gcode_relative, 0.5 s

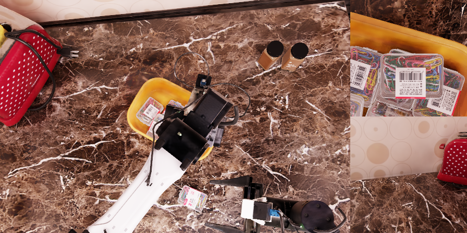R 203 -55 233, 24 97 -1, 97 -24 0, 76. L 396 -43 139, 38 -13 -92, -34 -94 0, 87. Camera 232 16 951, 22 -2 -98, -11 -99 -1

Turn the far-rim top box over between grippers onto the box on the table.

T1 G91 G1 X0.3 Y0.8 Z-1.1 A0.0 B0.0 C0.0 S76.7
T2 G91 G1 X0.1 Y0.5 Z-0.2 A-0.2 B-0.1 C0.0 S88.7
